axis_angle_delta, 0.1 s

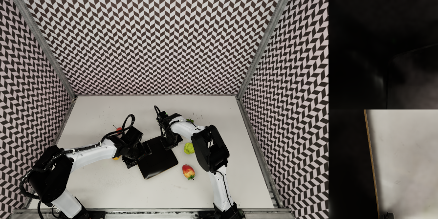R 341 -94 13, 1 -2 -100, 44 -90 2, 0. L 266 55 45, 18 -36 -92, 43 -81 40, 92. Camera -112 -58 886, 64 0 -77, 0 -100 0

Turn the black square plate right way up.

right position: -0.2 0.3 0.0; rotation: 0.86 0.43 0.27 1.2
left position: 0.9 -1.1 1.1; rotation: -0.87 -0.48 -0.08 11.4; gripper: 9.1
